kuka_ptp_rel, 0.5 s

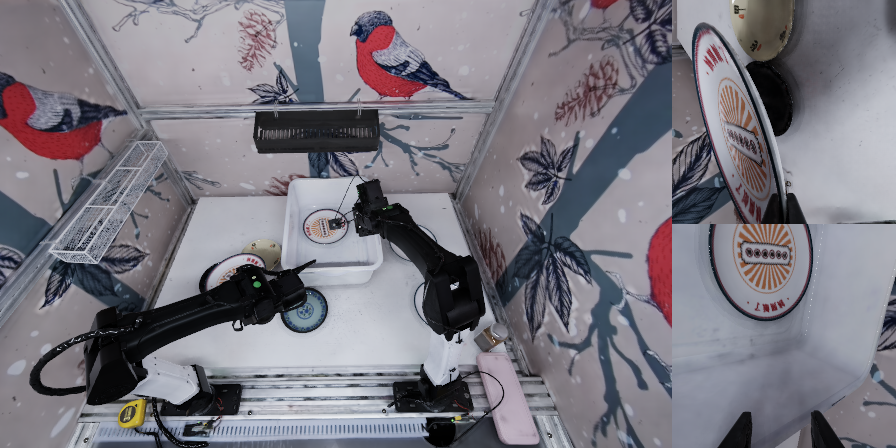R joints 21 105 89 -32 4 -83, 474 -135 183, 63 19 -75, 74 15 66, 37. L joints -57 83 67 -79 -43 -8, 218 180 179, 54 44 -72, -56 -45 -70, 4. Camera -121 -63 877, 64 1 -77, -1 -100 -2

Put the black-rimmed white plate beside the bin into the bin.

R: PTP_REL {A1 -8.51, A2 -6.93, A3 -4.97, A4 -2.11, A5 -5.62, A6 -6.27}
R: GRIP(37.7)
L: PTP_REL {A1 4.89, A2 3.57, A3 9.45, A4 10.08, A5 -0.81, A6 21.15}
L: GRIP(0.0)
